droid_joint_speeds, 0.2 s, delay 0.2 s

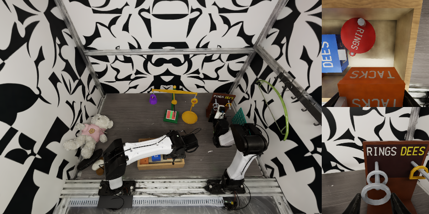R joints 2 107 29 78 13 0, 445 -327 151, 98 -19 -2, -19 -98 1, 40. L joints -69 103 86 -68 -12 -71, 147 -9 137, 19 0 -98, 4 -100 1, 66. Camera -123 63 903, 62 -1 -78, -1 -100 0

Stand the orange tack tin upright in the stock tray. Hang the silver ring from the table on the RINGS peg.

[-0.01, 0.01, 0.00, 0.01, -0.01, 0.00, 0.62, 0.00, 0.00, 0.00, 0.00, 0.00, 0.00, 0.38]
